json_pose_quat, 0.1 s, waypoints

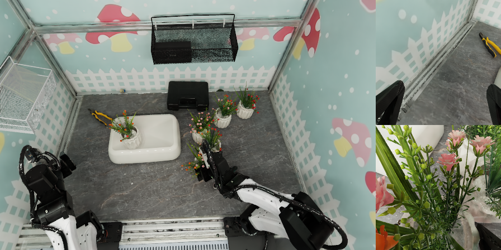R 257 -142 74, 69 33 -65, 45 -89 1, 91. L 211 436 232, 77 52 -37, 56 -83 0, 91. Camera -133 -45 957, 56 -3 -83, -4 -100 1
{"right": {"position": [0.257, -0.142, 0.074], "rotation": [0.091, -0.882, -0.211, -0.411], "gripper": 0.091}, "left": {"position": [0.211, 0.436, 0.232], "rotation": [0.164, -0.792, -0.241, -0.537], "gripper": 0.091}}

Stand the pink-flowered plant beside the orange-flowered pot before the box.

{"right": {"position": [0.260, -0.139, 0.080], "rotation": [0.098, -0.876, -0.207, -0.425], "gripper": 0.092}, "left": {"position": [0.211, 0.436, 0.233], "rotation": [0.166, -0.790, -0.241, -0.538], "gripper": 0.092}}
